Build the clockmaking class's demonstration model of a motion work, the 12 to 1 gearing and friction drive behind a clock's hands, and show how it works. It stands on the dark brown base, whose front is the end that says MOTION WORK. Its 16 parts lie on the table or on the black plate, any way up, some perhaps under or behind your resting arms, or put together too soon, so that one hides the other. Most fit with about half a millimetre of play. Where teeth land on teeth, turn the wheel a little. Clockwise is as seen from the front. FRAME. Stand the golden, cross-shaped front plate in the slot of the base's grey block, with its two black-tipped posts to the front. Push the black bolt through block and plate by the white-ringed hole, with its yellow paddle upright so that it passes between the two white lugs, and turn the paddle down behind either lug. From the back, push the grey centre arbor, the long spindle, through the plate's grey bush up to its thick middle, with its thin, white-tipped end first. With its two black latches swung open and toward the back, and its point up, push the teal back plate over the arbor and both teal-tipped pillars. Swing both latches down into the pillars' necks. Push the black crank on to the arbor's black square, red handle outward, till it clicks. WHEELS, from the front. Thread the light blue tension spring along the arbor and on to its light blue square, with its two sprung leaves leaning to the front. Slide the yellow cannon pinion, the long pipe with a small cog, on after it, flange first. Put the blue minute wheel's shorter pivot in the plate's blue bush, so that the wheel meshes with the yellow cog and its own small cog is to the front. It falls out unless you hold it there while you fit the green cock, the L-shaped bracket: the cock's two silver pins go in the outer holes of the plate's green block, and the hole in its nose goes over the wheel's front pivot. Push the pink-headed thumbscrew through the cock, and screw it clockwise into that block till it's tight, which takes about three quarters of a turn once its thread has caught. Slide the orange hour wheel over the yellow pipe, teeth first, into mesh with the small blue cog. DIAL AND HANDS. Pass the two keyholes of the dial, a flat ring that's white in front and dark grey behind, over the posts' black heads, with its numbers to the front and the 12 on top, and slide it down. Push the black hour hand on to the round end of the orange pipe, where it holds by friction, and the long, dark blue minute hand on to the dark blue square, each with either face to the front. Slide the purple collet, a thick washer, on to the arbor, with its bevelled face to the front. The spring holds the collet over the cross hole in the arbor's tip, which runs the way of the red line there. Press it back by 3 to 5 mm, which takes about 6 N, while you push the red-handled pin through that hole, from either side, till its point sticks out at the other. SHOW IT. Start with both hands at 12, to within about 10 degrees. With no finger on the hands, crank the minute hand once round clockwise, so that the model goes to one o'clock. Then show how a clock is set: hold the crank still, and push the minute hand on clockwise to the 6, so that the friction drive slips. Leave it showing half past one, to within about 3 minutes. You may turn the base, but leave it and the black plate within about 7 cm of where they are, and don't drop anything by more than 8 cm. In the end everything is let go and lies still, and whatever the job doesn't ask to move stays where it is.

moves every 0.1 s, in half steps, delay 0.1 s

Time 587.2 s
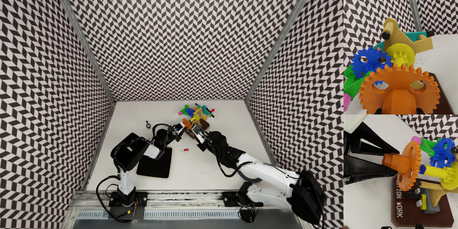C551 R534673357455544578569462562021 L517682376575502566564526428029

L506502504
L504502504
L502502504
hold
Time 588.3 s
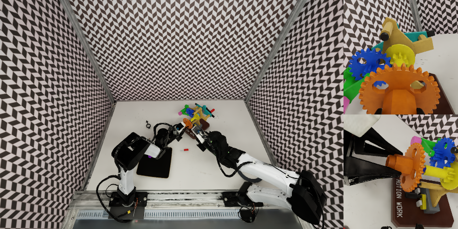C551 R534673357455544578569462562021 L518682377575503566564527428029

L504500504
L506500504
L506500504
L506500504
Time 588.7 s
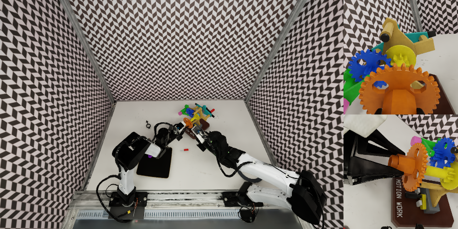C551 R534673357455544578569462562021 L519682378575503566564527428029

L506500504
L506500504
L506500504
L506502502
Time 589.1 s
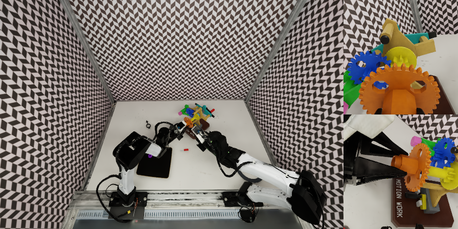C551 R534673357455544578569462562021 L520682378575503566564527428029

L504502502
L506502504
L506500504
L506500504
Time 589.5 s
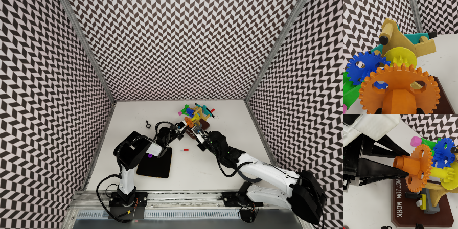C551 R534673357455544578569462562021 L520682379575503566564527428029

L506500502
L506500504
L506500504
L506500504
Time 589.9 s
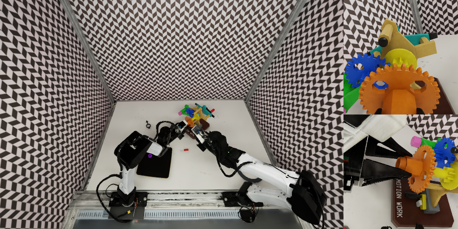C551 R534673357455544578569462562021 L521682380575503566564527428029

L506500504
L504500502
hold
hold
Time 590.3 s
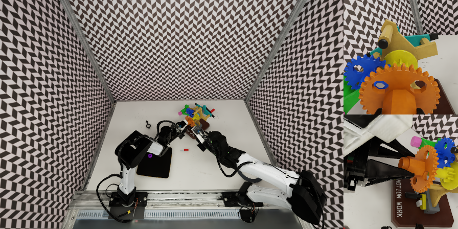C551 R534673357455544578569462562021 L522682380575503566564527428029

hold
L504500502
L506502506
L511502507
L511502507
L511500507
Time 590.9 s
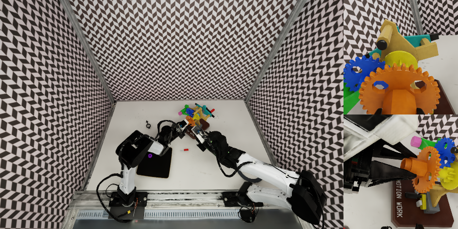C551 R534673357455544578569462562021 L523682381575503566563527428029

L511502507
L511502509
L511502509
L509502507
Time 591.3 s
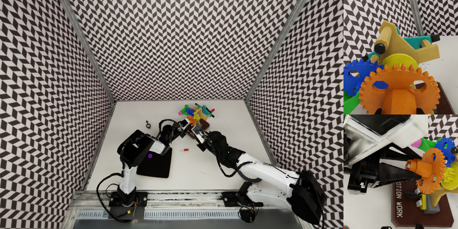C551 R534673357455544578569462562021 L525682383575503566564527428029

L509502507
L511502507
L511500509
L509500507
